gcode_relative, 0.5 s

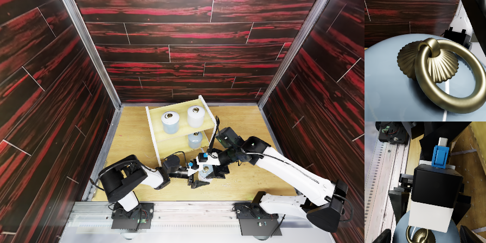R 137 -48 223, -7 61 -79, 99 11 -1, 72. L 133 -56 148, -7 -99 -11, -100 7 2, 74. Camera -114 59 876, 62 0 -78, 0 -100 0

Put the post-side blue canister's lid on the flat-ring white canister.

T1 G91 G1 X-6.3 Y-0.3 Z-20.2 A0.4 B-0.1 C0.1 S57.7
T2 G91 G1 X0.2 Y-0.1 Z0.4 A0.0 B0.0 C0.0 S58.1
